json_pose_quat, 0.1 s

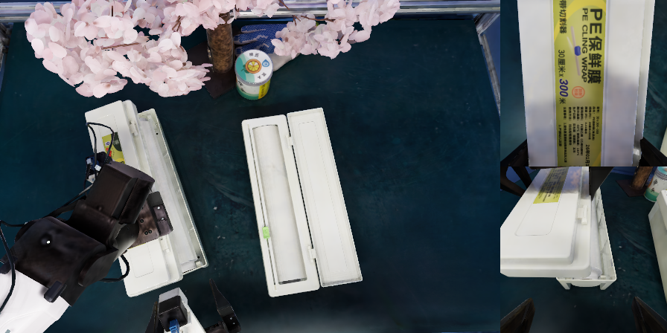R 133 109 107, 81 28 -51, 34 -94 2, 91. L 268 193 130, 35 1 -94, 29 -95 10, 86. Camera 151 3 769, 30 -1 -95, -3 -100 0
{"right": {"position": [0.133, 0.109, 0.107], "rotation": [0.077, -0.855, -0.155, -0.489], "gripper": 0.091}, "left": {"position": [0.268, 0.193, 0.130], "rotation": [0.021, 0.972, 0.153, 0.177], "gripper": 0.086}}

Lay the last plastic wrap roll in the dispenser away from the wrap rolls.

{"right": {"rotation": [0.077, -0.855, -0.156, -0.489], "gripper": 0.092}, "left": {"position": [0.282, 0.175, 0.129], "rotation": [0.028, 0.964, 0.176, 0.197], "gripper": 0.046}}
